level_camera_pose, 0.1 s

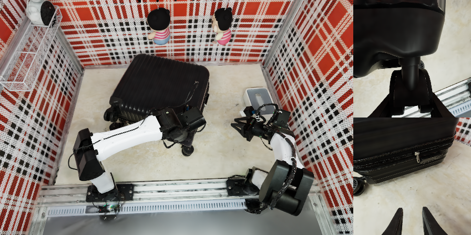R 260 791 431, -72 43 55, 62 3 78, 29. L 24 747 342, 17 94 28, 94 -7 -33, 44. Camera 930, 0 86 50, 100 1 0
R565698358428543555562503578029 L506687335517594528594493467044

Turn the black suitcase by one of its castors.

R565698358428543555562503578030 L496692323515597517583497445000
